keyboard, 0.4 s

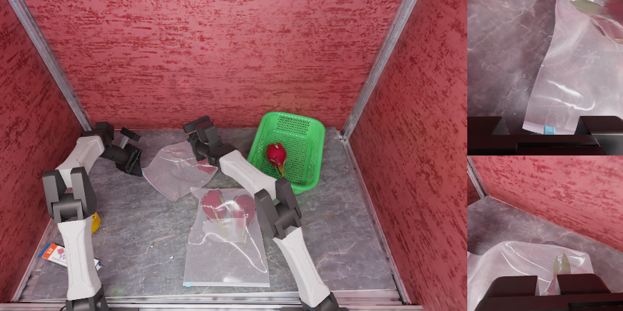R -132 778 663, -50 51 71, 82 0 58, 0. L -371 859 616, 51 81 28, 74 -25 -62, 28. Camera 886, 1 77 64, 100 -1 0

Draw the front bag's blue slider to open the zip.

R> d14 r34 s18 k1 l1 z4
